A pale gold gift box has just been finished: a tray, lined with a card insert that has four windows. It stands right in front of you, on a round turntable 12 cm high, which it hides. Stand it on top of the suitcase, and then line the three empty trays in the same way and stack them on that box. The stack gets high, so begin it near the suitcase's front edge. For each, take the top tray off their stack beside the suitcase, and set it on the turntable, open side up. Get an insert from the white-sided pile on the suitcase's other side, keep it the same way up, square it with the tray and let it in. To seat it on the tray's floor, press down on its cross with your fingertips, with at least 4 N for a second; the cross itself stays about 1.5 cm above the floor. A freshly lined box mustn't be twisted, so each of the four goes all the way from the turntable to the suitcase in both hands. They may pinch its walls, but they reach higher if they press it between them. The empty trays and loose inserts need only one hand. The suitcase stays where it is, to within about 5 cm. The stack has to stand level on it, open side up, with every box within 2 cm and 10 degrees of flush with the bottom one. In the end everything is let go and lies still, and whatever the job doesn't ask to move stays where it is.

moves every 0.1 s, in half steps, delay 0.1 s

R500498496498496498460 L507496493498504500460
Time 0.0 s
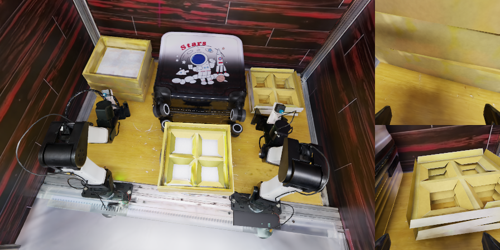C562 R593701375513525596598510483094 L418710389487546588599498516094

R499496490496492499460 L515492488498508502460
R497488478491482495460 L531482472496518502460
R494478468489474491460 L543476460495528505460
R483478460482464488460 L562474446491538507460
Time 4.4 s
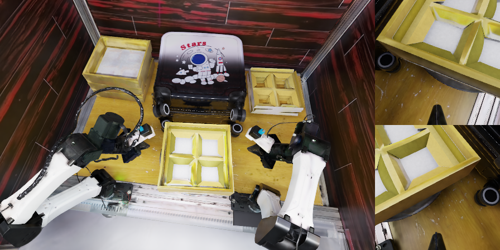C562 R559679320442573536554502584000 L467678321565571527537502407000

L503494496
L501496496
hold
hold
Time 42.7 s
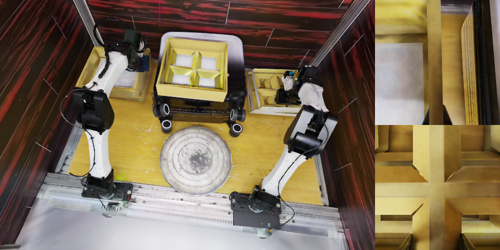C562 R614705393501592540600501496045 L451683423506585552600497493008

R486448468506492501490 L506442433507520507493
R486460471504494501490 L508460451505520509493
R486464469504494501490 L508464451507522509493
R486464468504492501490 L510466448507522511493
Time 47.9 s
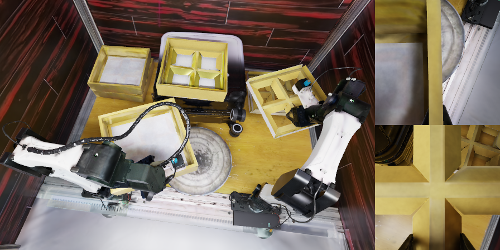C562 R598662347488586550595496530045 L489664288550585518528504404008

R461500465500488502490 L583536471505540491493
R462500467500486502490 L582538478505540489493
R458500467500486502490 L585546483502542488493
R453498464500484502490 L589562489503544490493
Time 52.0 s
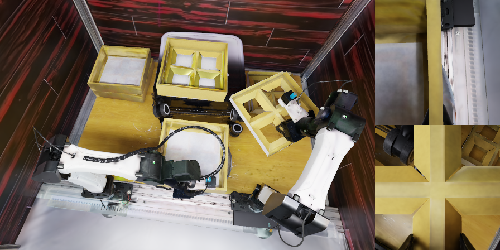C562 R585660335481586548589495544045 L512691286556583495489501401008

hold
hold
hold
L498500500500500500525
L498500500500500500525
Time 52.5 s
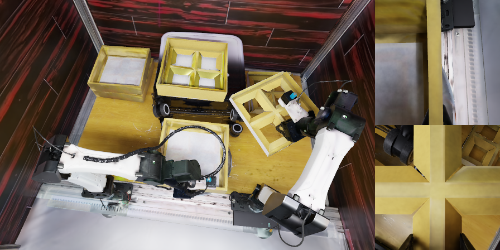C562 R585660335481586548589495544045 L512691286556583495489501401013

L498500500498500500519
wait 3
L498486498
L498470498
R489498493500498498490 L489444505
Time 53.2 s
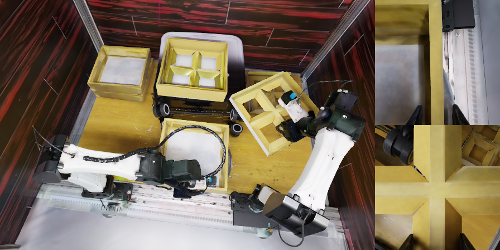C562 R585660335481586548589495544045 L512689287557582495490501401031

R478496487502494498490 L475430513498498500500
R476496485500492498490 L468442514
R463498474500488498490 L447456527499494504500
R448498468500482498490 L432470537497494504500
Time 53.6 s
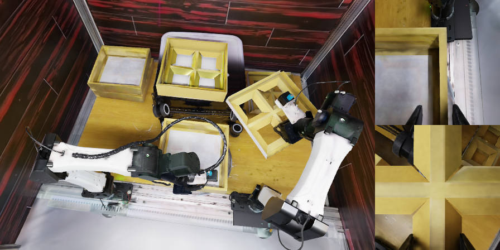C562 R581659334480585549587493548045 L512677289561579497492502400031

R439498463500478496490 L425478544497492504500
R436496460500476496490 L419488546496492502468
R439498461498476496490 L417504545497494504468
R441502463496478497490 L413520545497494506488
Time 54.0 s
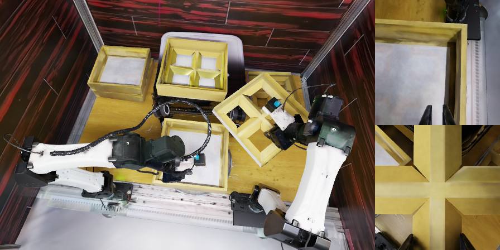C562 R569657328473584548577489563045 L502671299564577502501502400000

R463506474496488499490 L435524526495500509500
R467506478496490497490 L436524522495500507500
R465506478496488497490 L433524527495498505500
R453506476496480497490 L420526538495494505500
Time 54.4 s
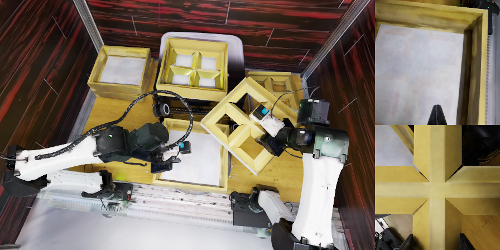C562 R561657323468584544567488573045 L493671307564576507508502400000

R470506484498490496490 L438520522
R472508489498490496490 L441522515496500502500
R469510494497488494490 L436530518494500501500
R457512493497482494490 L423534528494494501500
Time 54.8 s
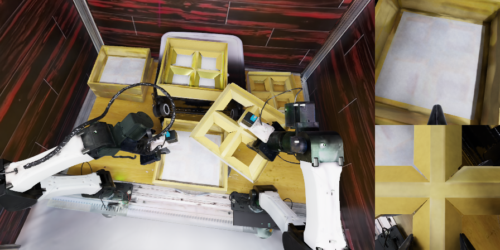C562 R553657319463585538557488582045 L483671315565575513516502401000

R472508502500490496490 L441526513
R469514508501490494490 L448528506494502499500
R459520513501486492490 L445536509494500497500
R451524512501482492490 L437540516494496497500
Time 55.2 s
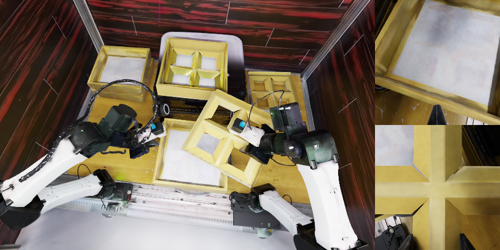C562 R546659316460586531544488589045 L473673323565573520526503403000

R446532519501482490490 L450532504494502497500
R439540526500482488490 L469528494493508495500
R441538528500484488490 L482526486493510495500
R447536531503488490490 L492526481492510497500
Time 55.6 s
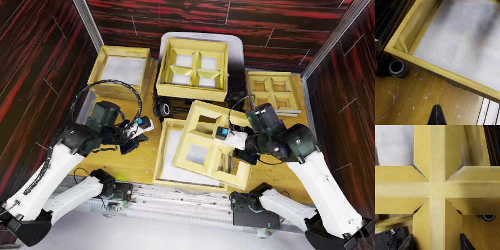C562 R536665315461590521527489596045 L465675327565571526532505405000

R453530530505492491490 L499518476492512497500
R459524525505492493490 L503516477492510497500
R465520523505494495490 L501516478492508499500
R470520522503498496490 L501516480490506499500
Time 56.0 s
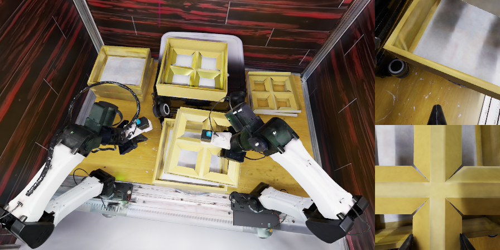C562 R529670317463591517518490598045 L465675327566570525530505405000

R478516519503500496490 L501516480490506499500
R482514518503500496490 L500514482492506499500
R484514516 L500510488494504499500
R482514516503500496490 L499504494
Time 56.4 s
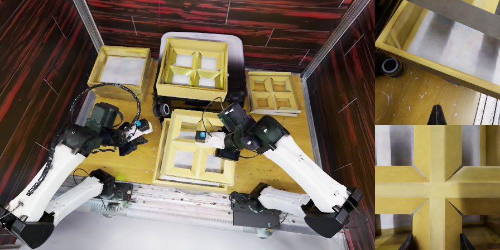C562 R526672318464592516515489598045 L465677325567571520528502404000

R482516514503498496490 L500500498
R482516516
R488512516
R492508515
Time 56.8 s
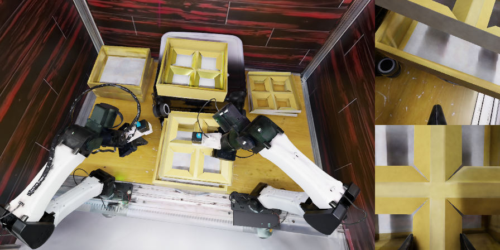C562 R524674318465592515513489599045 L465677324568571520527501404000

R496506513
R496506513
R498506512
R498506512
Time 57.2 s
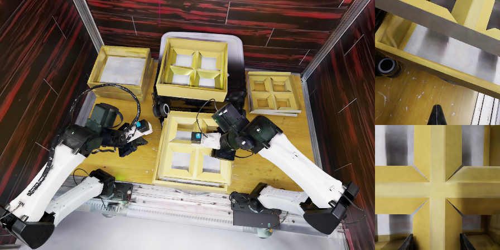C562 R524674319465592515513489599046 L465677324568571520527501404000

R497506510
R499504506
hold
hold
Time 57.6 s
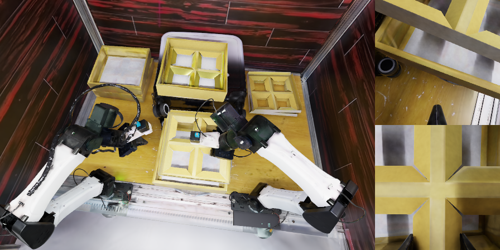C562 R524674320466592517514487598046 L465677324568571520527501404000

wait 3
R498504498498498498490
R496510499
R496522500498496500490
R496530500500494502490
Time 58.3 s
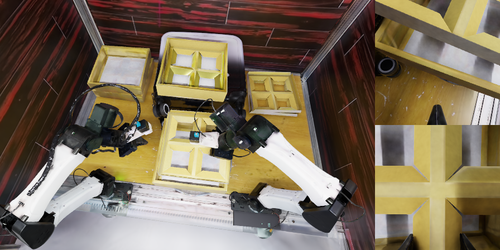C562 R523676320467593516514488598046 L465677324568571520527501404000

R496536500
R494532501502496504490
R488520498505496505490
R481512494505496507490
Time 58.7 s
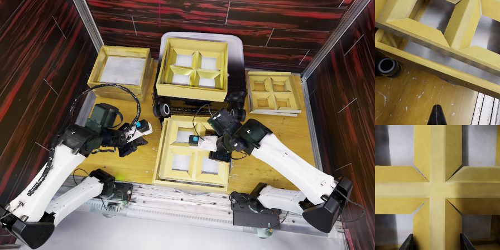C562 R524684319469594514513490599045 L465677324568571520527501404000

R476504489505496507490
R476502489505500505490
R481508492505502505490
R487518496503502506490
